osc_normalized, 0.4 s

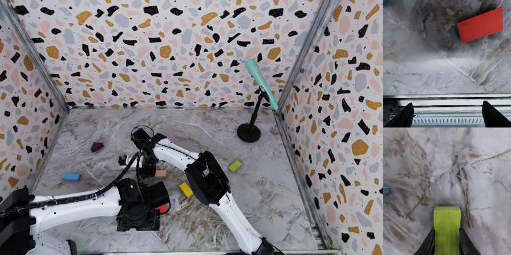R 345 111 19, 0 34 -94, 100 -1 0, 29. L 110 81 88, 0 1 -100, 1 -100 -1, 82. Camera -129 -63 897, 64 -3 -77, -2 -100 3

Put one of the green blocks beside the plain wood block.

[-0.002, -0.002, -0.005, -0.005, 0.006, -0.001, 0.61, 0.000, 0.000, 0.000, 0.000, 0.000, 0.000, -0.78]
